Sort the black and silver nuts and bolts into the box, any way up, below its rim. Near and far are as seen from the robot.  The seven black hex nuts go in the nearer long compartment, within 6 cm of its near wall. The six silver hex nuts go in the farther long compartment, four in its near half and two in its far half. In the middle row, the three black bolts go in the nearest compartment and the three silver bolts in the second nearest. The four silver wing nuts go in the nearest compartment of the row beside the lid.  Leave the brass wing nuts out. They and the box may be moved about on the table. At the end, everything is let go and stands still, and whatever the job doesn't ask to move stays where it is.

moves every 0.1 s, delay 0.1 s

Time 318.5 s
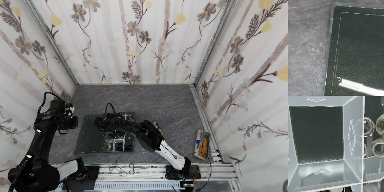C551 R463712340518595524598481499020 L392685342495595532599500516020

R501502500
R501502500
R501502499
hold
R497489500
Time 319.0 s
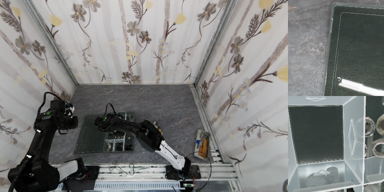C551 R463713340518595524598481499020 L392685342495595532599500516020

R495478500
R495465500
R499462499
R514472499497496495500
R525481501494493493500
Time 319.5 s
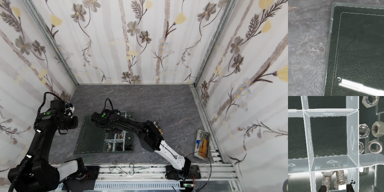C551 R460701342513596526599487499020 L392685342495595532599500516020

R537489505492487492500
R541485510491483495500
R542481513491479499500
R534480515492476504500
R529486513492473505500
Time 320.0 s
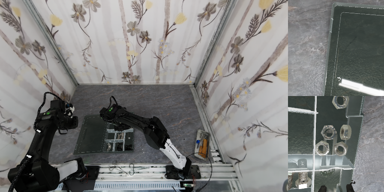C551 R475699345521596518596476515020 L392685342495595532599500516020

R525492512491471505500
R523496512491470504500
R523497513491470505500
R523497512492470506500
R523496512492470506500
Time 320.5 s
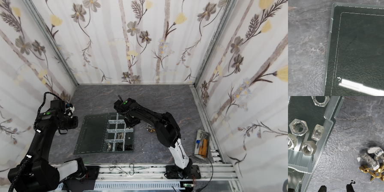C551 R491699351516598511585481548020 L392685342495595532599500516020

R523496512493469507500
R523498512493469507500
R525501511493469507500
R524502511493470508500
R513499508496477507500
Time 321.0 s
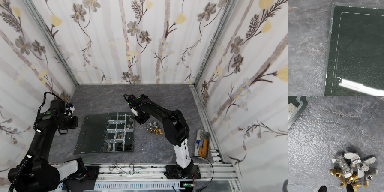C551 R506702356511599504566490574020 L392685342495595532599500516020

R509499507497480507500
R507499506498482507500
R509500504497484507500
R507498504498488507500
R504498504499490507500
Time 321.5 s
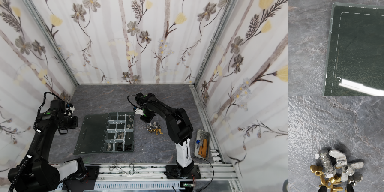C551 R513705359508600500552495585020 L392685342495595532599500516020

R500498502499491507500
R499499501499492506500
R500499501500493506500
R500500501500494506500
R500500501499494506500
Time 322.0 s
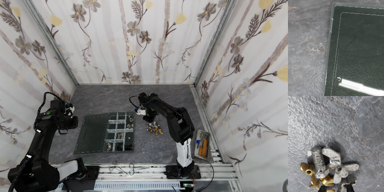C551 R515707359507600499545497589020 L392685342495595532599500516020

R499498503500495506500
R497496502500496506500
R496496500500497505500
R495495499500498505500
R495495499499498505500
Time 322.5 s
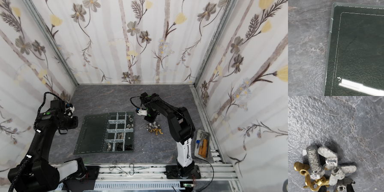C551 R516708360506600500542498591020 L392685342495595532599500516020

R495495498499499505500
R495495498499499505500
R496495499500499504500
R497495499
R498496500
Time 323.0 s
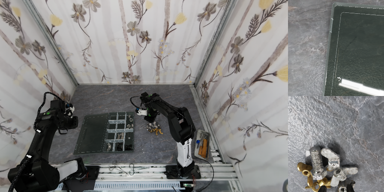C551 R515707360502600499541500591020 L392685342495595532599500516020

hold
hold
hold
hold
R501510500500498499509
R502517500500496500509
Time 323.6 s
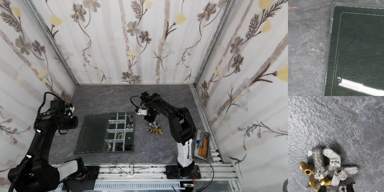C551 R514707360501600499540500591022 L392685342495595532599500516020

R502520500500495499505
R502519501500496500500
R499516503501496500500
R500516502500497500500
R500514502
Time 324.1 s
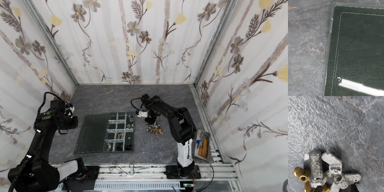C551 R515712359501600500536500593028 L392685342495595532599500516020

R500514501
R500515501
R500515499
R500515499
R501517498
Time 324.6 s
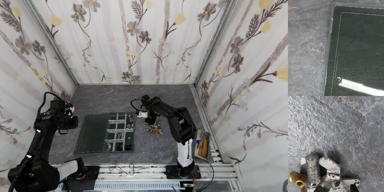C551 R515713360500600501535499594028 L392685342495595532599500516020

R501516498497499498500
R501514498497499498500
R501513498497500498500
R501512498497500498500
R501512498497500498500
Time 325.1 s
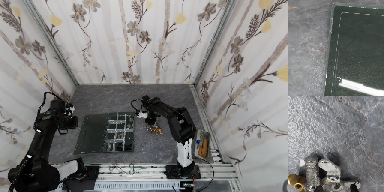C551 R515714360500600501535499594028 L392685342495595532599500516020

R501512498497500498500
R501510498
R500505499
hold
hold
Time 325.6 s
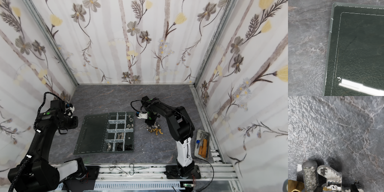C551 R515717360501600499535500594028 L392685342495595532599500516020

hold
R500503500
R500506500
R500508500
R500510499
R500510499
R500510500
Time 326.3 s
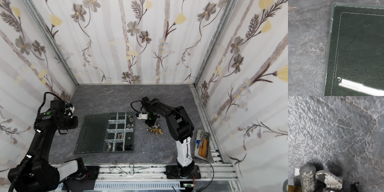C551 R516719360502600499535501594028 L392685342495595532599500516020

R500507500
R499504500
hold
hold
hold
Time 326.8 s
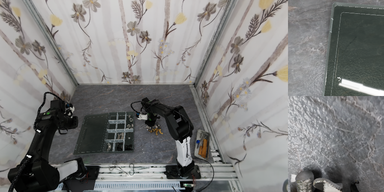C551 R515721360501600499535500594028 L392685342495595532599500516020

R500501499500500500471
R501501499500500500471
R501501500500500500481
R501501499500500500481
R500501499500500500481
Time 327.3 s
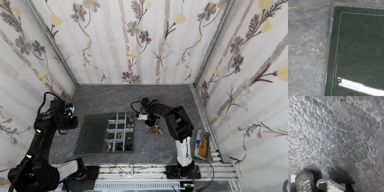C551 R515721360501600499535500594019 L392685342495595532599500516020

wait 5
R500489499
R500477499
R493466495500496500490
R486455492501493500490
R475450491503486502490
R468450487504480502490
R466455484504476502490
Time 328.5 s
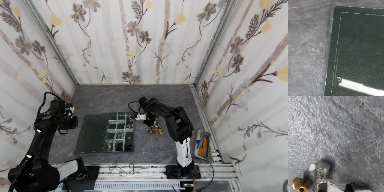C551 R510713356503600497525502597019 L392685342495595532599500516020

R468461483504474502490
R470466483504473502490
R471467485504473502490
R470468487505472503490
R469469488505472503490
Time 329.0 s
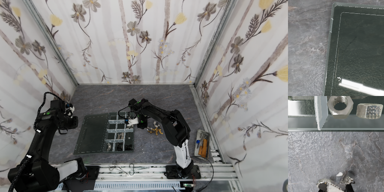C551 R499708349503600498495502600019 L392685342495595532599500516020

R471473488505472502490
R471475487504472502490
R472479488504471501490
R472482487503471500490
R473486487503471499490
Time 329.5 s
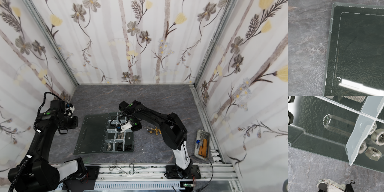C551 R485701342499600502457498590019 L392685342495595532599500516020

R473488487503472499490
R473489487503472499490
R472488487503472500490
R472488487503471500490
R472489486503471499490
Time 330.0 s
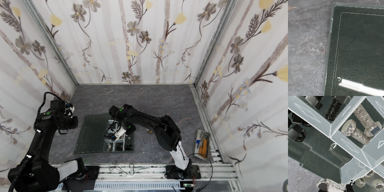C551 R474700335499600503429497570019 L392685342495595532599500516020

R471490485504471499490
R471491485504471499490
R470492483503471499490
R470491484503471499490
R468493483503471499490
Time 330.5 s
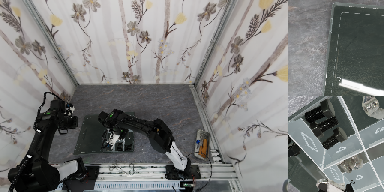C551 R461700328498600505409496541019 L392685342495595532599500516020

R468494481504471498490
R467497480504473498490
R468499479503474498490
R475502483503481497490
R482503487502486497490
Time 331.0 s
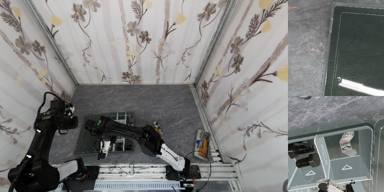C551 R447702321496600506401495512019 L392685342495595532599500516020

R491504493502492498490
R497504497502496498490
R500505500
R500509501
R500513501
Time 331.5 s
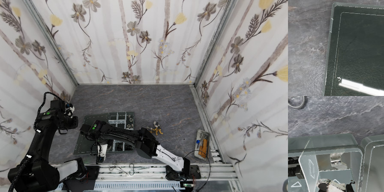C551 R444707318499600506400498504019 L392685342495595532599500516020

R498511501
R496503502502498503490
R495499502502498504490
R495495502502498504490
R496494502502499504490
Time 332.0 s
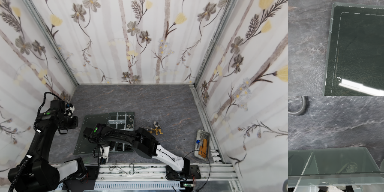C551 R446716318502600506400501504019 L392685342495595532599500516020

R496492501502499505490
R497495502502499504490
R497497502502499504490
R498500502502499503490
R498499502502499502490
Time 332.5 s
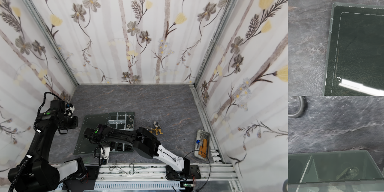C551 R446716317498600506400498504019 L392685342495595532599500516020

R497499502
R497497502
R498497502
R498497503
R498496502
R498497502
R498497502
R498497502
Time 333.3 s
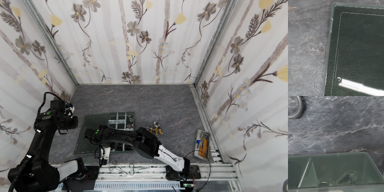C551 R446716317498600507400498503019 L392685342495595532599500516020

R498497502
R498497501
R498497501
R498497500
R499498500
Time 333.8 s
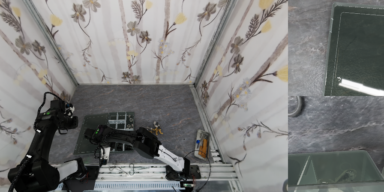C551 R445716318497600508400497503019 L392685342495595532599500516020

hold
hold
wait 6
R501501500500500499514
R501501500500500499508
R501501500500500500507
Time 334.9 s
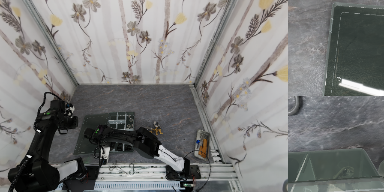C551 R445715318497600508400497503029 L392685342495595532599500516020

hold
hold
hold
hold
R500489500
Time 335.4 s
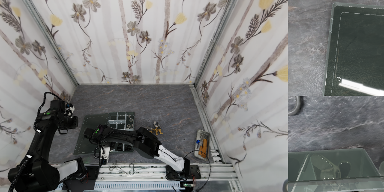C551 R445715318497600508400497503027 L392685342495595532599500516020

R499476500
R499462500
R499453500
R513462503499504498500
R526474506498508495500
R538486509496516494500
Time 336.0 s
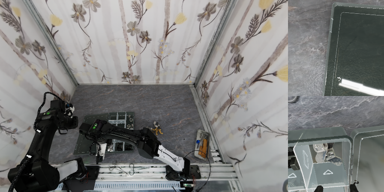C551 R444701319494599509400494503027 L392685342495595532599500516020

R542483516497523498500
R541477519498527502500
R534473519499529506500
R525476517500529508500
R523483515500529507500
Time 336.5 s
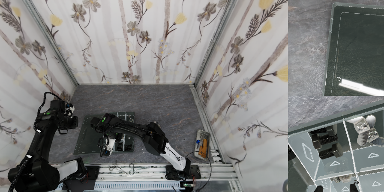C551 R461699326503600506406500533027 L392685342495595532599500516020

R522488513499530506500
R521489513499530506500
R521488513499530507500
R520487513499530507500
R520487512499530507500
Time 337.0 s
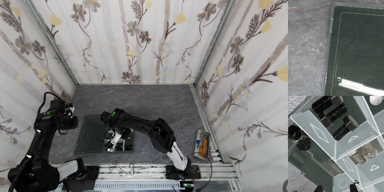C551 R472700331504600505423500564027 L392685342495595532599500516020

R519488512499531507500
R520490511499531506500
R520490511500530506500
R519490511500530506500
R519491511500530506500
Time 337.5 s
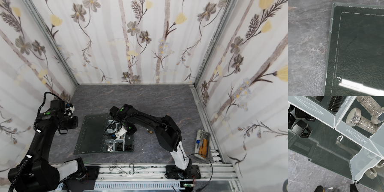C551 R482700337505600503450500587027 L392685342495595532599500516020

R520491512500530506500
R520492513500530506500
R520493513500530506500
R520493513501530506500
R521494513501530506500
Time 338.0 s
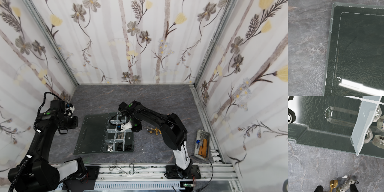C551 R492701342506600501485500599027 L392685342495595532599500516020

R521494513501530506500
R522495514501530505500
R522496515502530505500
R522498514502528505500
R519498513502524505500
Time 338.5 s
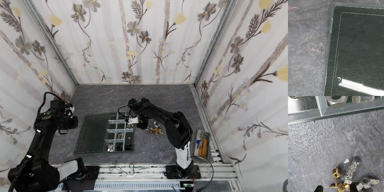C551 R503703347506600499517500599027 L392685342495595532599500516020

R514497512502520505500
R507495509503515505500
R504496507503512505500
R503497505502510505500
R503496505502509505500
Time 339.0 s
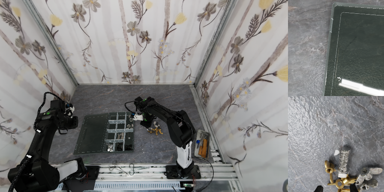C551 R510706350506600497538500592027 L392685342495595532599500516020

R503496506503508505500
R502496505503508504500
R502497505503508504500
R502496506503508504500
R501495505503506504500
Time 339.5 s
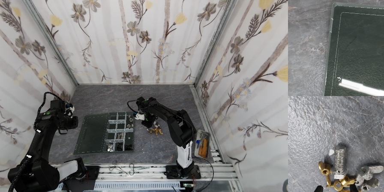C551 R512708351505600497544500590027 L392685342495595532599500516020

R499493504503504504500
R498492503502503504500
R498492502502502504500
R498492502502502504500
R497492502502502504500
R498492502502502504500
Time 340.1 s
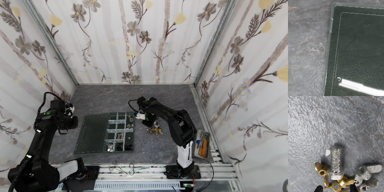C551 R512708352504600498547500588027 L392685342495595532599500516020

R498494501502501503500
R499497501
hold
hold
hold
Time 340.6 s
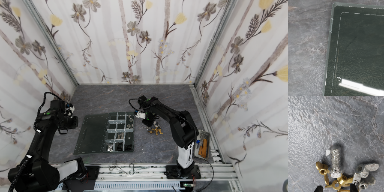C551 R512706353501600500548500588027 L392685342495595532599500516020

hold
R500513499499501499500
R500523499
R500526499
R499526501
R498525503
R498524503
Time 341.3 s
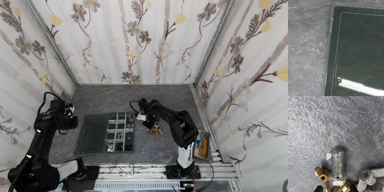C551 R513712351501600499549500587027 L392685342495595532599500516020

R498522502
R498519501
R499515501
R499515500
R500515500
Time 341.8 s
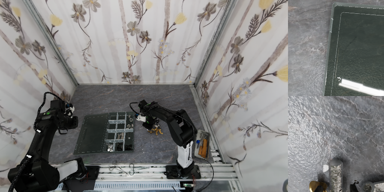C551 R512717352501600500549499587027 L392685342495595532599500516020

R500517499
R500518499
R500515499
R500512499
R500510499
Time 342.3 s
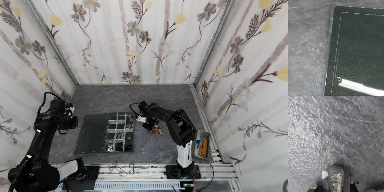C551 R512719352501600500549499587027 L392685342495595532599500516020

R501509498
R501509498
R501508498
R500505498
hold
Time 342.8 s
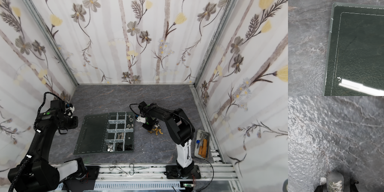C551 R512721352502600499549500587027 L392685342495595532599500516020

hold
hold
R500500500501500500472
R500500500501500500472
R501499500500501500485
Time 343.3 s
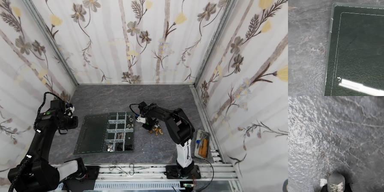C551 R512722352502600499549500587015 L392685342495595532599500516020

R501500499500501500485
R501500499500500500485
hold
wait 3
R500488500
R500477500
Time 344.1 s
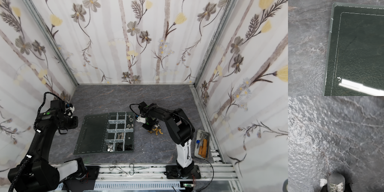C551 R512722352501600499550500587015 L392685342495595532599500516020

R495465498500503500490
R488454499501505501490
R478449500503511502490
R471449496503516502490
R467457491502521501490
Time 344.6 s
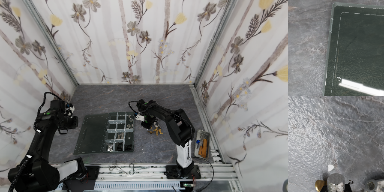C551 R508712351502600498556500583015 L392685342495595532599500516020

R467463488501525500490
R467470488501527500490
R468476489500529500490
R468484490499530499490
R468487490499530499490
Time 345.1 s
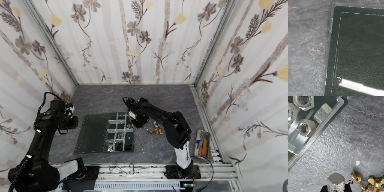C551 R494702347501600500577499563015 L392685342495595532599500516020

R467488491499530499490
R467488490500530499490
R466489491500530500490
R466490490500530500490
R465492489500529500490
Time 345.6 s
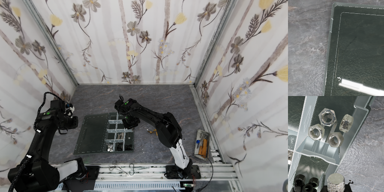C551 R480700343501600499594499534015 L392685342495595532599500516020

R465493490500528499490
R476494493500521499490
R479495494500519499490
R483496494500517499490
R481495495501515500490
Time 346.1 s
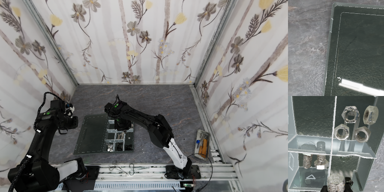C551 R469700339501600498599499511015 L392685342495595532599500516020

R485496495501511500490
R487498495500508499490
R489498498500507499490
R489499499501506500490
R491500497501505500490
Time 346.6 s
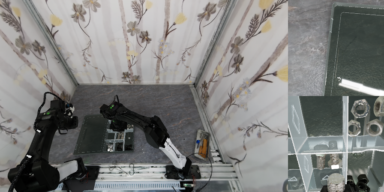C551 R464700338501600498600499499015 L392685342495595532599500516020

R490499497501505500490
R489499498501505500490
R489500499501504500490
R493499499
R496497499
